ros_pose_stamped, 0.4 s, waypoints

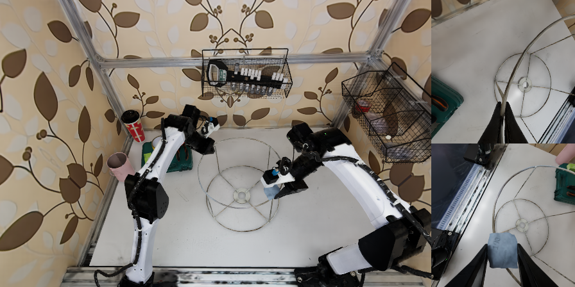R 221 -149 251, -8 57 -82, 96 27 9, 44. L 455 38 193, 16 -51 -85, -70 -66 26, 4. Camera -107 42 879, 66 -3 -75, -9 -100 -4
right_pose: {position: {x: 0.2215, y: -0.1492, z: 0.2508}, orientation: {x: -0.564, y: -0.769, z: -0.214, w: 0.211}}
right_gripper: {position: 0.0435}
left_pose: {position: {x: 0.4548, y: 0.0382, z: 0.1930}, orientation: {x: 0.895, y: -0.351, z: 0.172, w: 0.215}}
left_gripper: {position: 0.0038}

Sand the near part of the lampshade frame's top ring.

right_pose: {position: {x: 0.2117, y: -0.1474, z: 0.2544}, orientation: {x: -0.552, y: -0.773, z: -0.223, w: 0.221}}
right_gripper: {position: 0.0000}
left_pose: {position: {x: 0.4548, y: 0.0392, z: 0.1949}, orientation: {x: 0.894, y: -0.353, z: 0.175, w: 0.215}}
left_gripper: {position: 0.0000}
